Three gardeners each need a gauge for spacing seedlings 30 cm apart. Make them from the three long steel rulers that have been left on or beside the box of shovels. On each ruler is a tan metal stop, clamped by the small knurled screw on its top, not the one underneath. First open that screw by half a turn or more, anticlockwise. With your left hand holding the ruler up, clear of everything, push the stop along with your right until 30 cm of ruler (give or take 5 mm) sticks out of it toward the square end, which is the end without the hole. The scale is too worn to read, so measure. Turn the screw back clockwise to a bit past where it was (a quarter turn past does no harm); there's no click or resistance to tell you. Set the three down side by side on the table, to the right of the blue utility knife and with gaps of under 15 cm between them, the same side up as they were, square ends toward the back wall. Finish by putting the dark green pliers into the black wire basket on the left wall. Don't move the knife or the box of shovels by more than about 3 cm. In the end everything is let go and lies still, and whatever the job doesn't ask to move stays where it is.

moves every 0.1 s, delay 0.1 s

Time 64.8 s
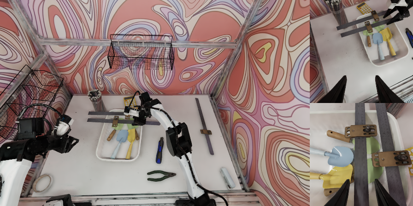C550 R466705387439579504505499600051 L404663335522580556594499465060

R495507500
R495507500
R495507499
R496507499
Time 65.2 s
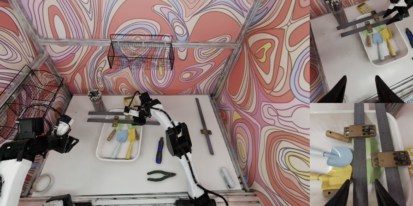C550 R465705387439579504505499600051 L404663335522580556594499465060

R497505499
R499503500
hold
hold
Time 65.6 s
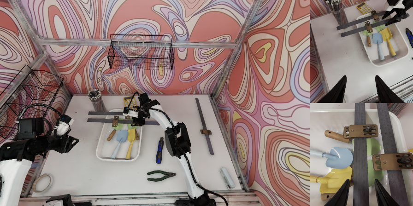C550 R464707387439579504505499600051 L404663335522580556594499465060

hold
hold
R501500500500500500460
R501500499500500500460
R501500499500500500468
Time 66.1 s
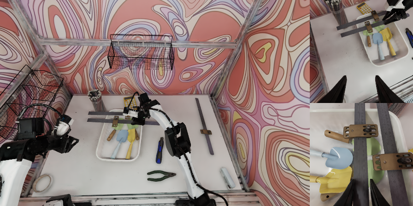C550 R464707387439579504505499600030 L404663335522580556594499465060

R501500500500500500473
R501498500500500500473
R501495500500500500473
R504487499
R507480499
R514470499
